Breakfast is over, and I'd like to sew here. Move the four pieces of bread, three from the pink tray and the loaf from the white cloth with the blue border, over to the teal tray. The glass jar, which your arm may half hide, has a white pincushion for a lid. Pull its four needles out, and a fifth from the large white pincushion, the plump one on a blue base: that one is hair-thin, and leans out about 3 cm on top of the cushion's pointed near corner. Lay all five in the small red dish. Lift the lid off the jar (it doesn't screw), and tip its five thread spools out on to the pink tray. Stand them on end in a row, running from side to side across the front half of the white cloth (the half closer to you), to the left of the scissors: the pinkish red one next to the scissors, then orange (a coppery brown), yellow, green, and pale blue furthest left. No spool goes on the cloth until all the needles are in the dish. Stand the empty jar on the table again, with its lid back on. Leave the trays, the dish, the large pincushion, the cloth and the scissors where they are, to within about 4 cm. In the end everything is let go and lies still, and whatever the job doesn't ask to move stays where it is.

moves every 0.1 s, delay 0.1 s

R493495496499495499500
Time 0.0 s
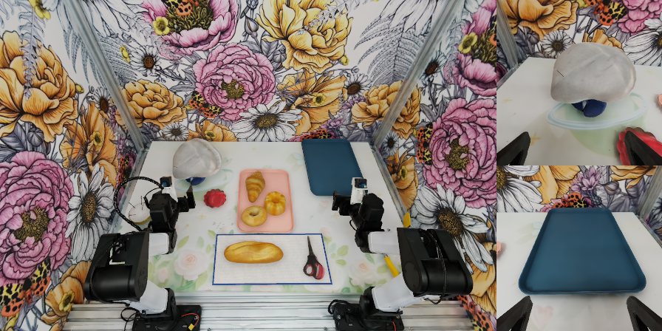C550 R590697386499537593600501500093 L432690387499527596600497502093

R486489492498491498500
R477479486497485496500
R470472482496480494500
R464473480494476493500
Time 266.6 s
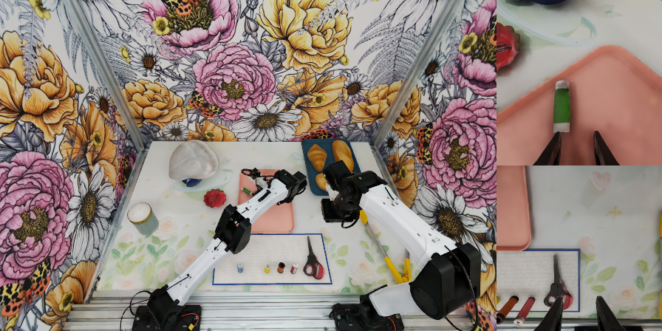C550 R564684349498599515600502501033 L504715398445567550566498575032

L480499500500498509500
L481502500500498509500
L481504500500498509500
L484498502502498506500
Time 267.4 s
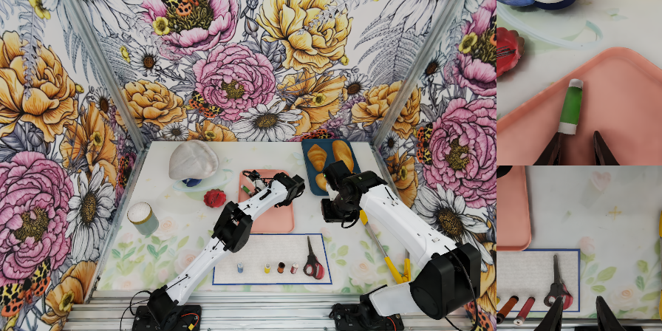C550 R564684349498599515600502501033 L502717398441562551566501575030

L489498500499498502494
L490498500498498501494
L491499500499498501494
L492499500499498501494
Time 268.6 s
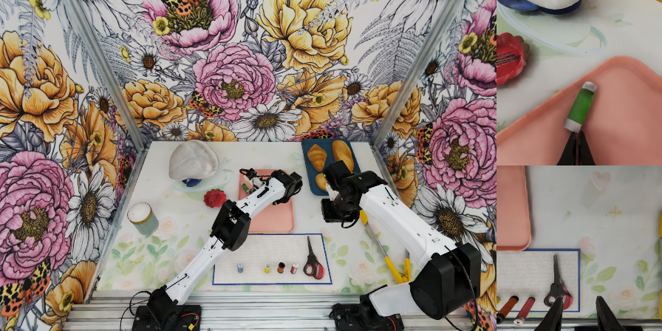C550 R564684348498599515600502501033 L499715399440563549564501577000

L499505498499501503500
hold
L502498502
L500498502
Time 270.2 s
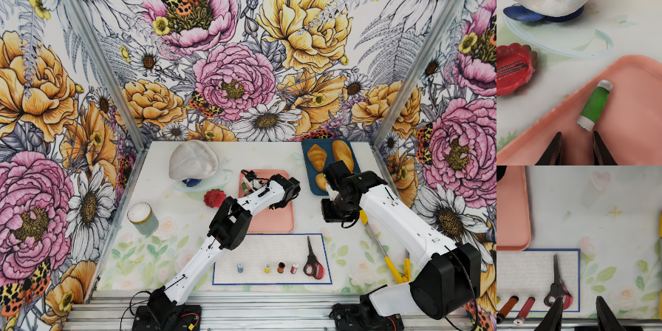C550 R564684348498599515600502501033 L495717396438558552569509572030

L512496502501523491500
L515495507502525489500
L518493509502526489500
L518492508502527490500
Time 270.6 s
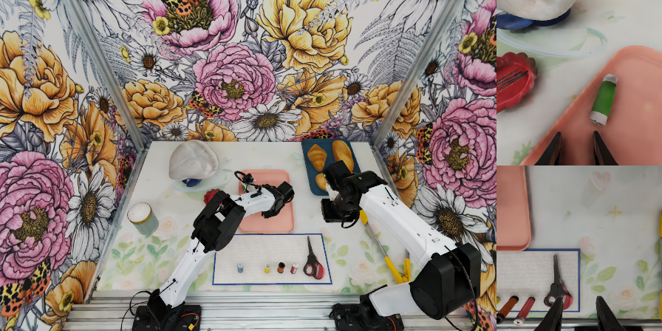C550 R564684348498599515600502501033 L493717393450559563582510556030

L520492509501524490500
L519491509501521490500
L519491510501514491500
L517491509501510491500
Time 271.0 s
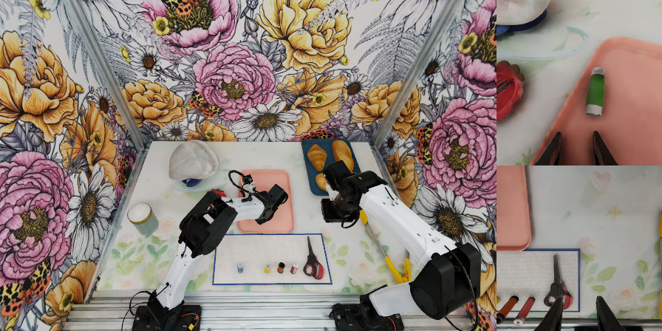C550 R564684348498599515600502501033 L494717393463560571591510540030

L516491507502506491500
L513491505501504492500
L510491504501503492500
L510491503501503492500
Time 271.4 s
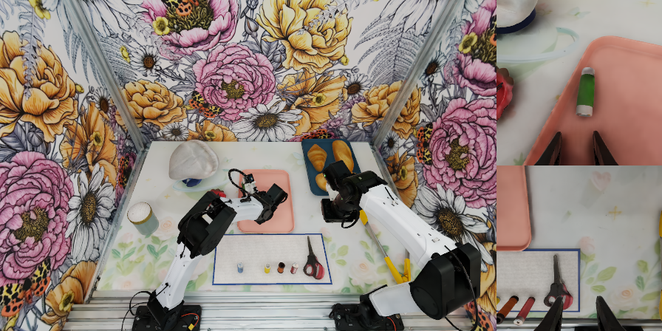C550 R564684348498599515600502501033 L496717394466561572593509536030

L508491503501502493500
L505491503502501495500
L503493503502500497500
L500495503
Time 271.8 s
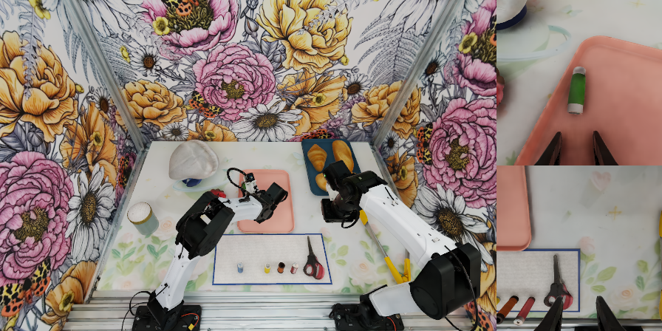C550 R564684348498599515600502501033 L498715394472563573594503534030

L499499501
hold
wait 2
L497501501501502501500
L495502502501505501500
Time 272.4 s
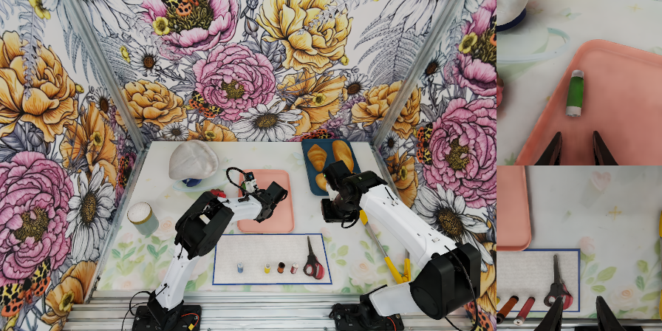C550 R564684348498599515600502501033 L498715394472562573594502534030

L494503504501507501500
L496501506501508500500
L501498507501507498500
L505497505501505498500
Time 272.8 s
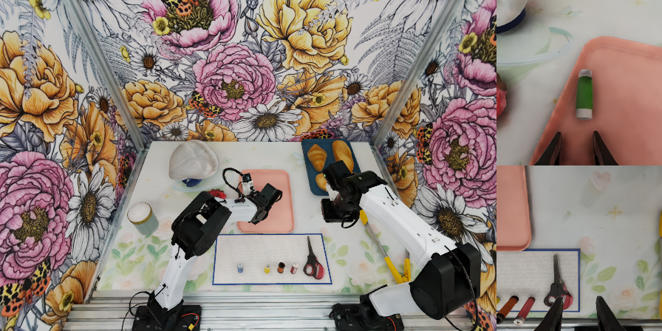C550 R564684348498599515600502501033 L494717395475562574596504529030

L506497507501504498500
L504498510
L501499512
L500500515
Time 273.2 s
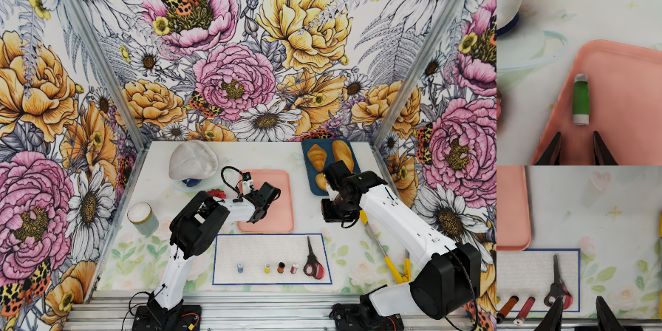C550 R564684348498599515600502501033 L494716396477562575596504527030

L502500512
L505501512
L505504511
L505505512
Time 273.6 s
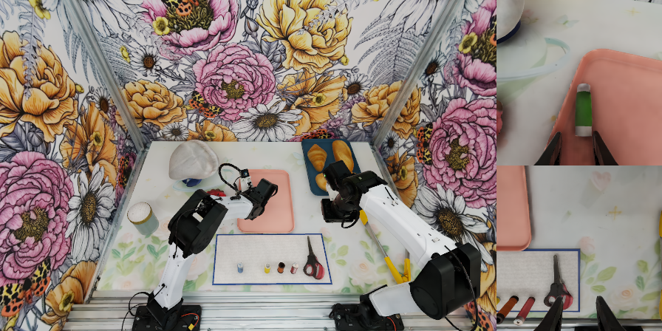C550 R564684348498599515600502501033 L494715399478562575596503527031

L503507513
L502510512
L502513510
L503514507
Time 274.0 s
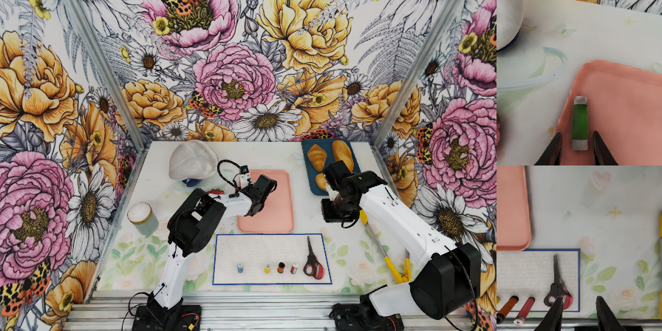C550 R564684348498599515600502501033 L493713402478561576596501527031

L504514505
L504513504498501501495
L504513503498501501495
L504513503498501501494
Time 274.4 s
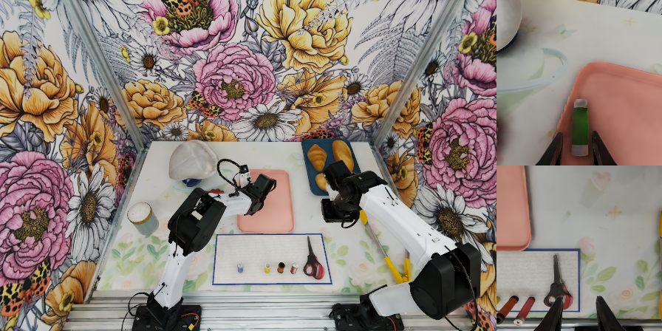C550 R564684348498599515600502501033 L493713403478561576596501526026

L504514503498501501494
L503512502498501501494
L502507500499500500494
L501501501500500499494
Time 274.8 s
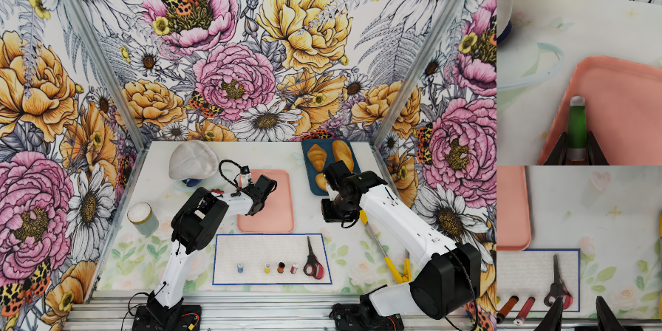C550 R564684348498599515600502501033 L494717403478562575597503526018

L501498501501500499494
L501499501501500499495
L500498501501500500495
L500499500501500500507
